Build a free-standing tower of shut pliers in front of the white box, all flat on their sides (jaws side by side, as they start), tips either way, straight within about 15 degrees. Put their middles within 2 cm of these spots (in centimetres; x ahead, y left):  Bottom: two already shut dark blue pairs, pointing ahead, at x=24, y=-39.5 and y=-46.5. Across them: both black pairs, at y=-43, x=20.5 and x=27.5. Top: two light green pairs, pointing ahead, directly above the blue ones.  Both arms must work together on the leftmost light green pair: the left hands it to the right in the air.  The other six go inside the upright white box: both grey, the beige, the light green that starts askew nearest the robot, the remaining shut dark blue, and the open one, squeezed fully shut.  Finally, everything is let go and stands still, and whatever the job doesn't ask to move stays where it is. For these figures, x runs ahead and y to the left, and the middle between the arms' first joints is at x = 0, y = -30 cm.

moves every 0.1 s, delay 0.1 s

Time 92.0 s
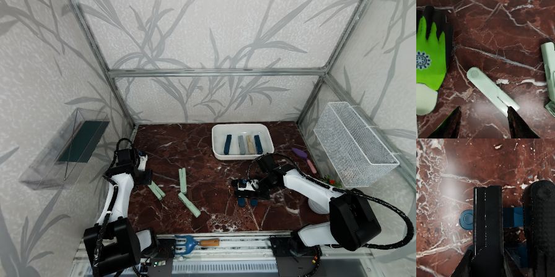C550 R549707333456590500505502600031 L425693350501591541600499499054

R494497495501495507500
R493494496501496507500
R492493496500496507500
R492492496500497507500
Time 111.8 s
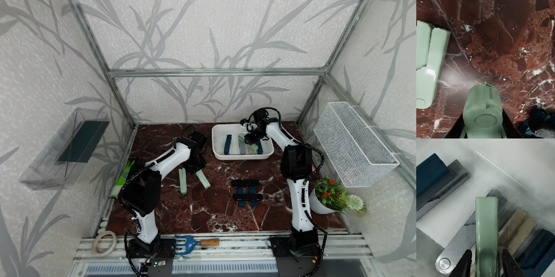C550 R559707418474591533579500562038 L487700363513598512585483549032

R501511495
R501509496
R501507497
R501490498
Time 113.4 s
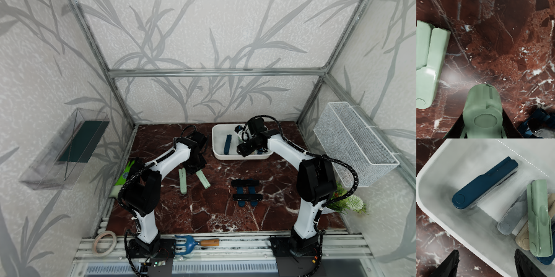C550 R545693391470586542578497562061 L487700363513598512585483549032

R477491486512505504500
R475495477512505504500
R478494483510504504500
R478491485511505505500
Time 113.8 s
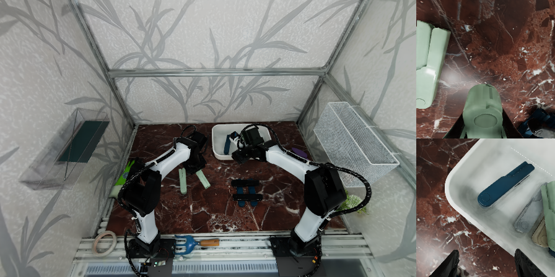C550 R537692382468581549578494562061 L487700363513598512585483549032

R478490486512506505500
R477493478512506505500
R479493483510505504500
R480491484511505505500
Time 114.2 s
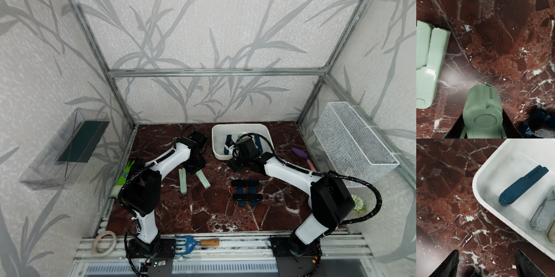C550 R529692372466576555579491561061 L487700363513598512585483549032

R479491484512506505500
R477493477512506505500
R479492483510506505500
R481491485511507505500
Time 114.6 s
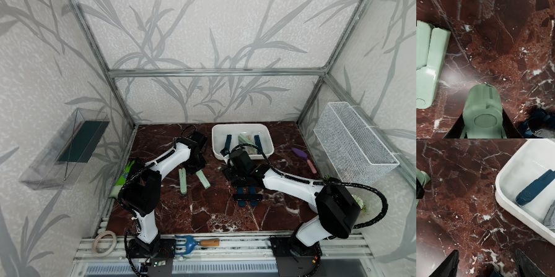C550 R522692363464571561578488561061 L487700363513598512585483549032

R481491484511508506500
R478492477512507506500
R481492482510506505500
R482491484511508506500
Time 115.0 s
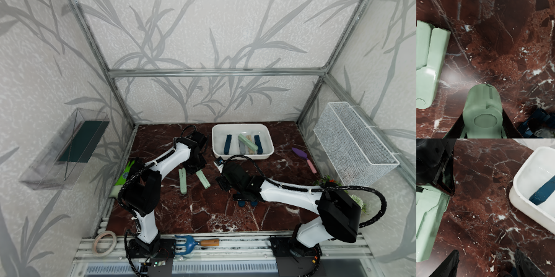C550 R513693352461564566579485560061 L487700363513598512585483549032

R481491484511509506500
R479493480511508506500
R481496482510507505500
R485501492509508504500
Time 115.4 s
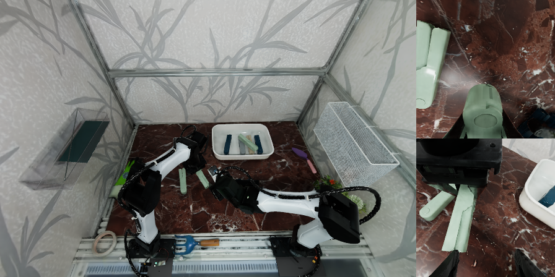C550 R507690345459557572580484558061 L487700363513598512585483549032

R487507499507508503500
R488509501506507502500
R488507501506506502500
R488503501505506503500
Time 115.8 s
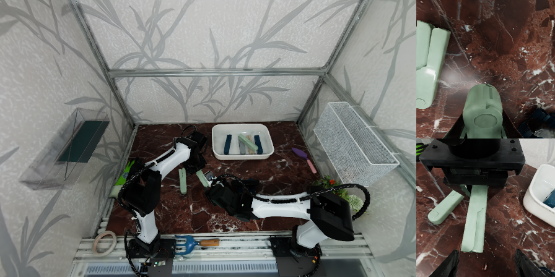C550 R502691342461552576582482555061 L487700363513598512585483549032

R489502502505505503500
R489501502504505503500
R488500502505504503500
R487500502504504503500
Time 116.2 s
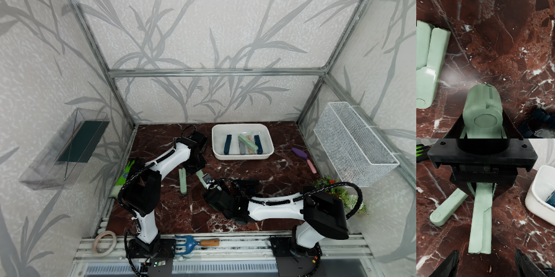C550 R500693340461550578583481553061 L487700363513598512585483549032

R488499502504504503500
R490497504503504503500
R493496504503504503500
R494497505503504502500
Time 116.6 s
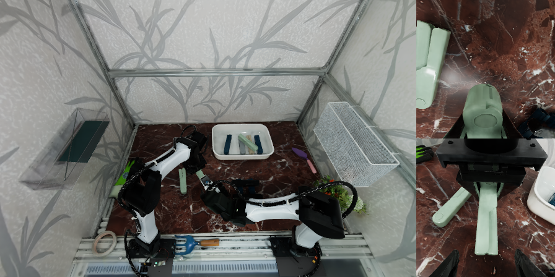C550 R499694340461548578583481553061 L487700363513598512585483549032

R494498504503503502500
R494498504502503502500
R495499503502503501500
R497498502
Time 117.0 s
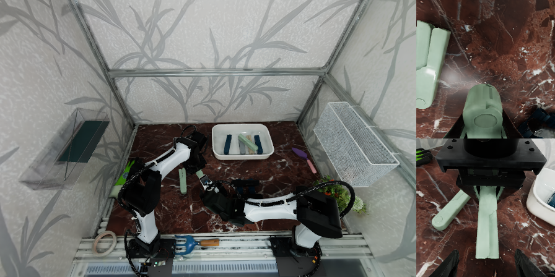C550 R498693341462547580584481551061 L487700363513598512585483549032

hold
hold
hold
hold
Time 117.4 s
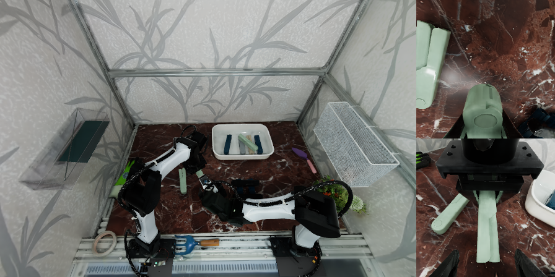C550 R497693341463545581585481549061 L487700363513598512585483549032

hold
R498507508
R496512514
R496512514
R495510515
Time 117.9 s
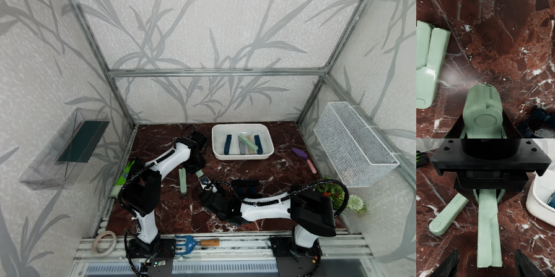C550 R497695343464546582586481548061 L487700363513598512585483549032

R492504513500497501500
R490503512500496501500
R491504510500496500500
R493503507499497500500
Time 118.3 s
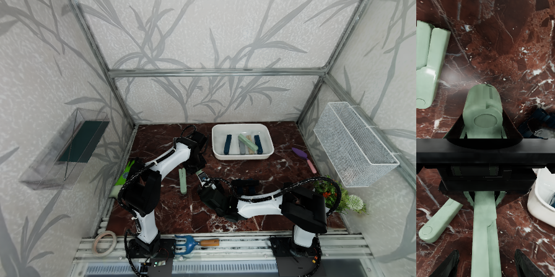C550 R495698347465545582586481547061 L487700363513598512585483549032

R494503506499497500500
R495503507499497500500
R495505508500497499500
R495506508500497499500
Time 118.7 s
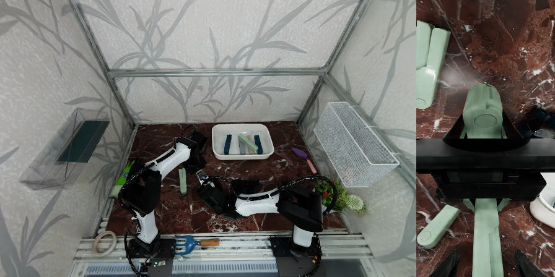C550 R494698350464545582586482548061 L487700363513598512585483549032

R495504505500497499495
R496502503499497499495
R497500502500497499494
R498500501499497499494
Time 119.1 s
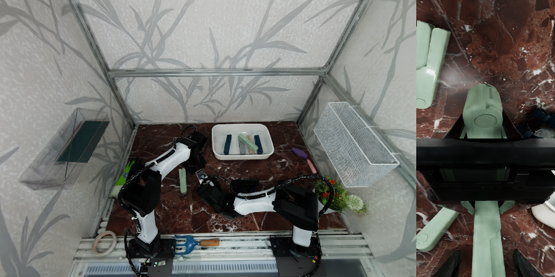C550 R493699351464545582586482548056 L487700363513598512585483549032

R499502501499497499494
R500502501499498499494
R500502501500498499494
R500501500500499499494
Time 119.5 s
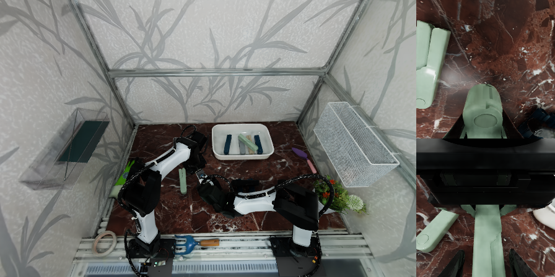C550 R493699351463546581585482549048 L487700363513598512585483549032

R500501499500499499494
R500501499500500500494
R501501500500500500494
R501501500500500500494
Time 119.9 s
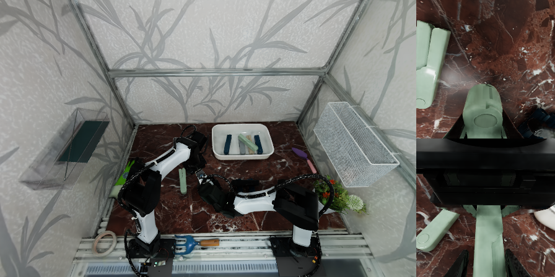C550 R493699351462546581585482550038 L487700363513598512585483549032

R501501500500500500494
R501501500500500500494
R501501500500500500494
R501501499500500500494
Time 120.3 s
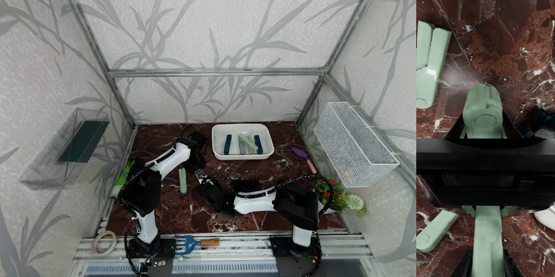C550 R493699351462546581585482550031 L486700363512599512585484549032

R500501499500500500494
R500501499500500500495
R501501499500500500495
R501501500500500500507
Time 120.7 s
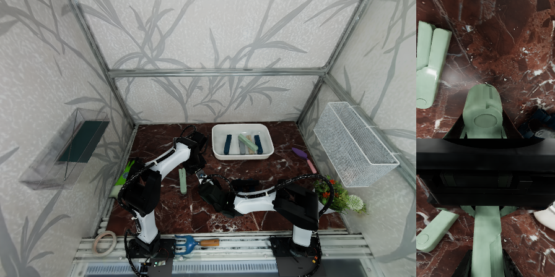C550 R493699351462546581585482550029 L486700363512599512585484549032

hold
hold
hold
L501500500500500500529
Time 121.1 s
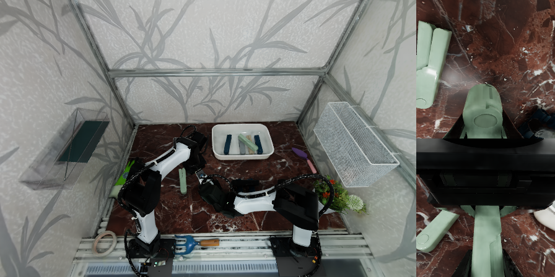C550 R493699351462545581585482550029 L486700363512599512585484549032

L500500500500500500529
L500500500500500500516
hold
hold
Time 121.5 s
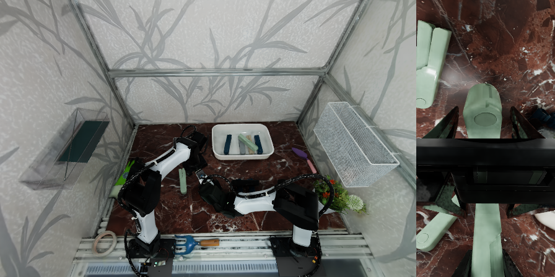C550 R493700351462546581585482550029 L486700363512599512585484549060

hold
R507501488 L500490500
R514501477 L500481500
R527498474499503501500 L499472499
R533484476500507505500 L496469496499501501500
R534475485501511508500 L494472493498501502500
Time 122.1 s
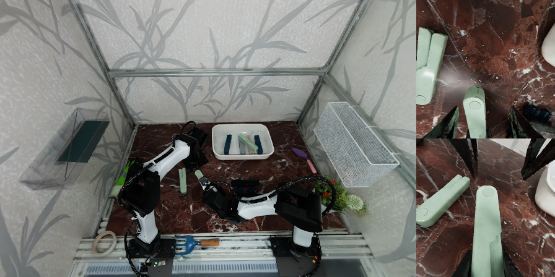C550 R499705344463550578583479552029 L488694365514598515585481549060

R539476491501514508500 L488484491499504505500
R543482493500515507500 L481496489500507507500
R548485494500515505500 L477504489502509509500
R549485495500516505500 L474512490503509511500
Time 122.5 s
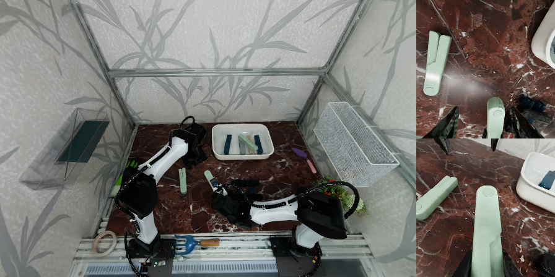C550 R512700340469548582589484543029 L486687363513598517588481544060

R549484496499516506500 L473516493504510511500
R549485497499516505500 L474518498505510511500
R552487497499517505500 L474519501506510511500
R554489498499518504500 L474519502507510510500
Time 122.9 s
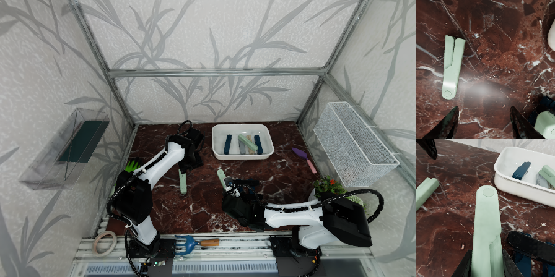C550 R524695338476548584594491532029 L479690360506598519593487535060

R555491498499518503500 L475520502507510510500
R556494499499518502500 L475521502508510510500
R555497498499517502500 L476521504508510510500
R552499498499516501500 L478520504508509509500
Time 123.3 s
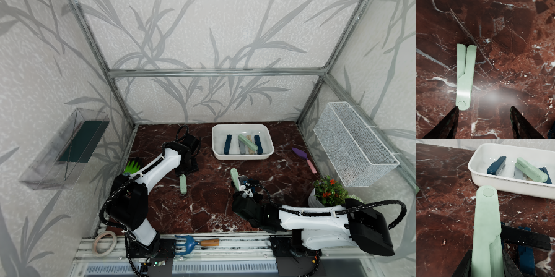C550 R538693337486549586598496518029 L473696359501597524597493525060

R542500498499513501500 L482516505507507507500
R533505499500511500500 L485516505506506506500
R527509499500509500500 L488517505505504505500
R524511500501508499500 L488518504504503505500
